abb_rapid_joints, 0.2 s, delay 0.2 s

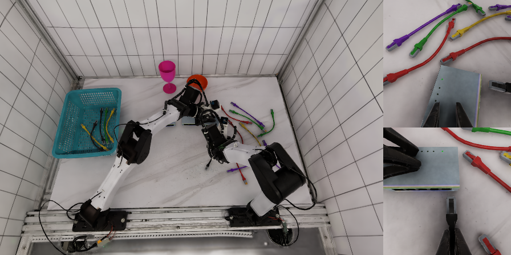R joints 31 96 40 -2 29 36, 342 -195 29, 63 -18 -75, -25 -97 3, 5. L joints -38 155 132 -27 39 38, 445 -169 38, 1 -80 -60, -100 -1 -1, 17. Camera -81 -39 915, 48 -2 -88, -3 -100 1
T_ROB_R: MoveAbsJ [30.8,95.9,40.2,-2.3,28.9,36.2], vmax, fine, tool0;
T_ROB_R: g_MoveTo 5.5;
T_ROB_L: MoveAbsJ [-37.9,155.3,132.3,-26.6,38.7,37.5], vmax, fine, tool0;
T_ROB_L: g_MoveTo 16.5;

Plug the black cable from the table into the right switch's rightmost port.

T_ROB_R: MoveAbsJ [30.6,98.3,41.4,-0.9,28.0,35.7], vmax, fine, tool0;
T_ROB_R: g_MoveTo 0.0;
T_ROB_L: MoveAbsJ [-38.0,155.7,132.1,-27.5,37.9,37.4], vmax, fine, tool0;
T_ROB_L: g_MoveTo 16.1;
